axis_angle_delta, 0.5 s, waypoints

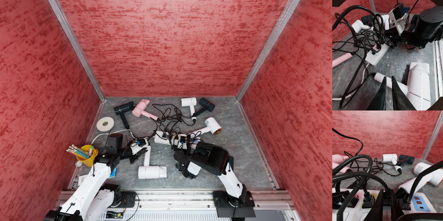R 329 -66 76, 98 -17 -5, -16 -98 7, 15. L 219 158 140, 38 -74 -56, -91 -39 -10, 13. Camera -90 44 877, 62 0 -78, 0 -100 0

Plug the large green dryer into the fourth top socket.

right position: 0.0 0.1 -0.8; rotation: -0.72 0.62 0.30 1.7; gripper: 0.0
left position: 0.0 0.0 0.0; rotation: -0.70 -0.47 -0.54 0.1
